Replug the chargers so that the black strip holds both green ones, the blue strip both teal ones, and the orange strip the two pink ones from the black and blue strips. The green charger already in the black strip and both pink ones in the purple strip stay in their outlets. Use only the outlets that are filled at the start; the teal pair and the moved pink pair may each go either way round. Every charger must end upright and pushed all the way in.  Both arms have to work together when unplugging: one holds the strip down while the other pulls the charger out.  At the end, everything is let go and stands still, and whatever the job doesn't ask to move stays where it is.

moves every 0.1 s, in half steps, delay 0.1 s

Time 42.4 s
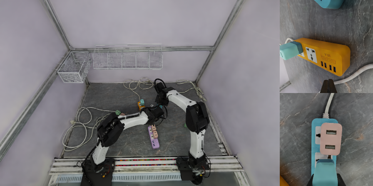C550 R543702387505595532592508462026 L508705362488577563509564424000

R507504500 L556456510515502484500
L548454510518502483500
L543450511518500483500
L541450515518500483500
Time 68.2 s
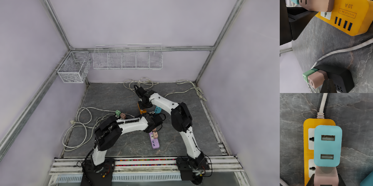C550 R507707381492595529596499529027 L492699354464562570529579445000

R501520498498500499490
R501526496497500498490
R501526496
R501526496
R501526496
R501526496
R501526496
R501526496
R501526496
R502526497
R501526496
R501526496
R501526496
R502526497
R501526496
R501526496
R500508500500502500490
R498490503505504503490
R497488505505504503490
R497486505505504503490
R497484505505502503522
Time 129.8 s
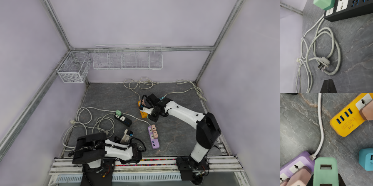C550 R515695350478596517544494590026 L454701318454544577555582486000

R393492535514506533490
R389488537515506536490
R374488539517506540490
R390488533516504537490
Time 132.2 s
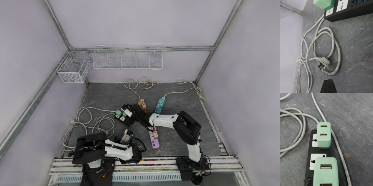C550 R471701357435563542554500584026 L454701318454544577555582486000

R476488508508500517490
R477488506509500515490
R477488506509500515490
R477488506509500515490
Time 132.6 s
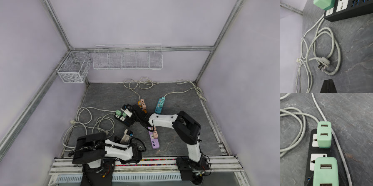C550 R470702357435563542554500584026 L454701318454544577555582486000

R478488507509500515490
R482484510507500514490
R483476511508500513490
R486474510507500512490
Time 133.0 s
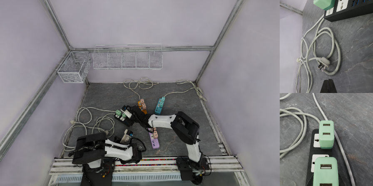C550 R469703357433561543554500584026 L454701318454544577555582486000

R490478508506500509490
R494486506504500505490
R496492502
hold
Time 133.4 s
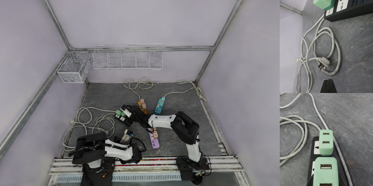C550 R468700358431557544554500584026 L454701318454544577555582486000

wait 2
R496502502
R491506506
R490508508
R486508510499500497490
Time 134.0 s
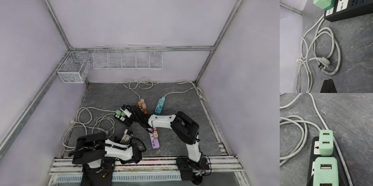C550 R468702358431558544554500584026 L454701318454544577555582486000

R480502513
R478496515
R486496510
R492500504
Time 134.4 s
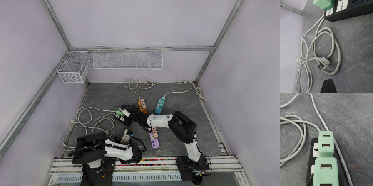C550 R465703359431558544554500584026 L454701318454544577555582486000

R495498504
R495496504
R495496504
R495496504
R496498502
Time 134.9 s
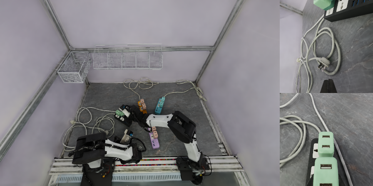C550 R465703360431557544554500584026 L454701318454544577555582486000

hold
R500504500
R501504498
hold
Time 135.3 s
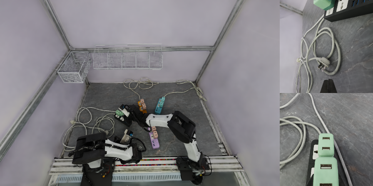C550 R465703360432558544554500584026 L454701318454544577555582486000

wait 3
R500500500500500500490
R499504502
R500506500499500497490
R500508500
R500510500
R500512500
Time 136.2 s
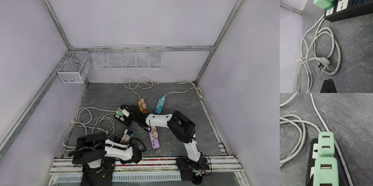C550 R465704360432559544554500584027 L454701318454544577555582486000

R500514500498500496490
R500514500
R502514501
R503514499
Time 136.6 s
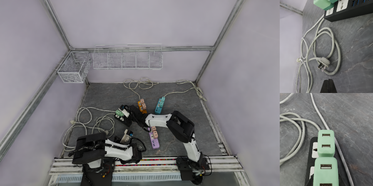C550 R465705360433560543554500584027 L454701318454544577555582486000

R503512499
R503510499
R503508499
R503508499
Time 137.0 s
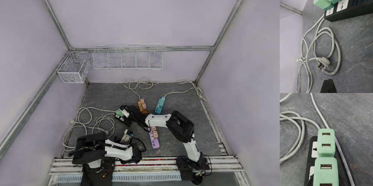C550 R465706360433560543554500584027 L454701318454544577555582486000

R503506499
R503506499
R502504501
R501504498
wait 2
R499506502501500503490
R498510503504500505490
R499514502
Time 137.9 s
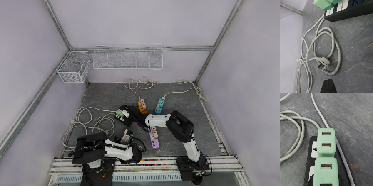C550 R465707360433560544554500584027 L454701318454544577555582486000

R499514502
R504520498498500499490
R508526496496500495490
R509526494494500494490
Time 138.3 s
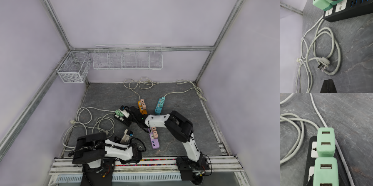C550 R464707360431557545554500584027 L454701318454544577555582486000

R512532493494500491490
R514538493492500490490
R514538493492500490490
R514538493492500490490
R515538491492500490490
R515538491492500490490
R514536490492500490490
R514536490492500490490
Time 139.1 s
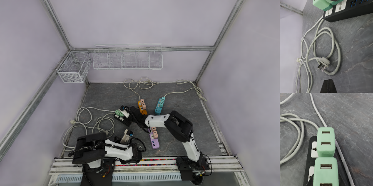C550 R464707360431557545554500584027 L454701318454544577555582486000

R514534490492500490490
R514534490492500490490
R512532489492500490490
R512532489492500490490
R513530492492500490490
R513530492494500491490
R510520492496500492490
R510520492496500492490
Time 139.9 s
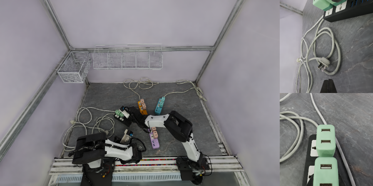C550 R464708360431558544554500584027 L454701318454544577555582486000

R511520495496500492490
R511520495494500494490
R509518494494500494490
R507518493494500494490
R507518493497500493490
R509518494497500493490
R509518494496500492490
R509518494494500494490
R509518494494500494490
R509518494494500494490
R509518494497500493490
R509518494497500493490
R503502499499500497490 L500500500500500500540
R495486504501498503490 L500500500500500500540
R492480504 L500500500500500500532
R491474506502498504490 L500500500500500500508
R491476503
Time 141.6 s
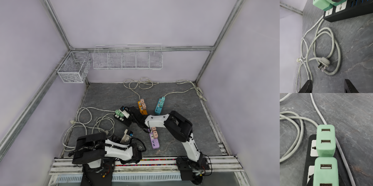C550 R464708360432558544554500584027 L454701318454544577555582486046

R491476503
R491476503
R492476504
R492470504502500504522
R492464504504500505522
R491454503504500505519
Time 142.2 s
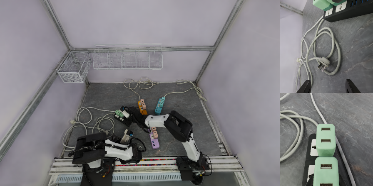C550 R466712359435563542554500584047 L454701318454544577555582486046

R480416513512500515500
R481406514510500514500
R484396513510500514500
R486388510510500514500
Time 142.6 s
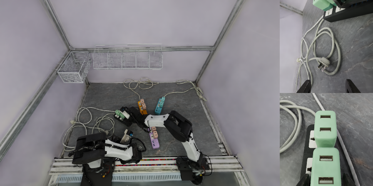C550 R466712359436565541554500584047 L454701318454544577555582486046

R488378511512500515500
R489366509514500519500
R488356511516500523500
R479358517520500528500
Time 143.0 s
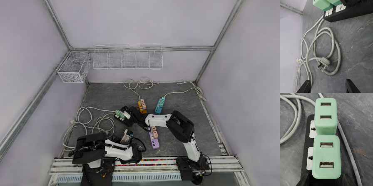C550 R471712356442572537554501584047 L454701318454544577555582486046

R469358525524500533500
R459356530526500536500
R457356532528500538500
R456356534528500538500
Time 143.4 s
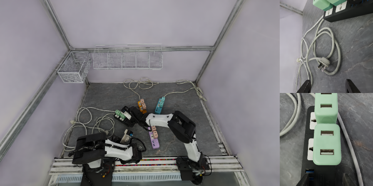C550 R472712355443574536554501584047 L454701318454544577555582486046

R456360534528500538500
R462368528526500534500
R470386523522500529500
R477412516516500523500
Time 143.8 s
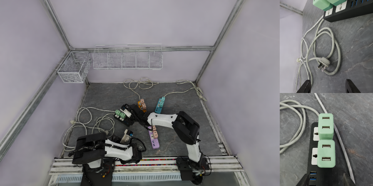C550 R470700356438567540554500584047 L454701318454544577555582486046

R482434512512500518500
R487448508512500515500
R494454506510500514500
R498456503510500514500
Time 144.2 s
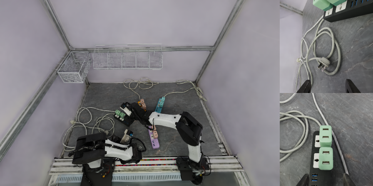C550 R470695356436565541554500584047 L454701318454544577555582486046

R499466502508500513500
R496478502508500510500
R492484504506500509500
R490484508506500509500
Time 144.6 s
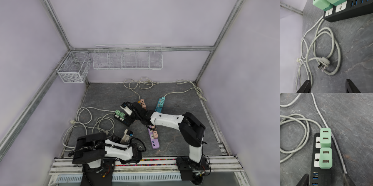C550 R471693356435564542554500584047 L454701318454544577555582486046

R490484508506500509500
R490484508506500509500
R490484508506500509500
R491484506506500509500
R492488504506500506500
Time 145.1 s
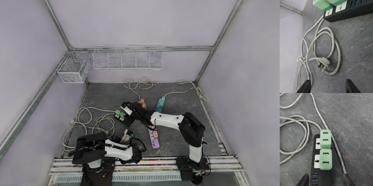C550 R470692356434562543554500584047 L454701318454544577555582486046

R495490504
R498492503
hold
hold
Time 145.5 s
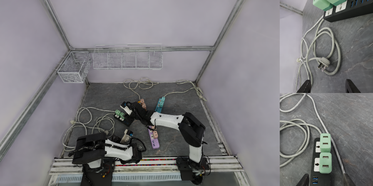C550 R470691357433560543554500584047 L454701318454544577555582486046

hold
hold
hold
hold
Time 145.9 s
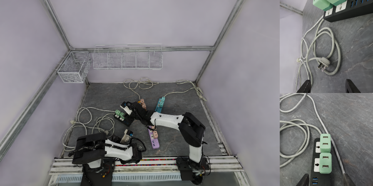C550 R470691357433560543554499584047 L454701318454544577555582486046

hold
hold
hold
hold
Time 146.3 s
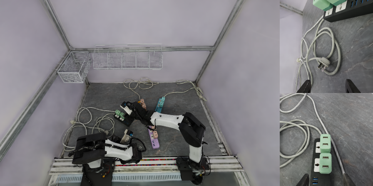C550 R470690357432560544554499584047 L454701318454544577555582486046

hold
hold
hold
hold
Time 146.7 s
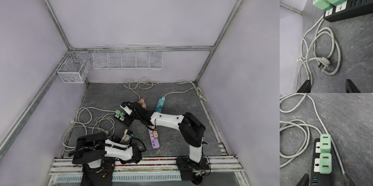C550 R470690357432560544554499584047 L454701318454544577555582486046

done
